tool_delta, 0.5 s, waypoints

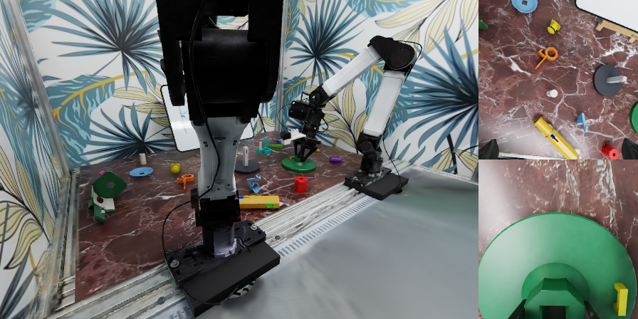R 249 310 817, -25 97 -7, -27 0 96, 40. L -101 26 526, -22 82 52, 64 -28 71, 93. Camera 349, 0 36 93, 100 0 0

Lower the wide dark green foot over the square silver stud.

R512501466502495514460 L516546553482488518500
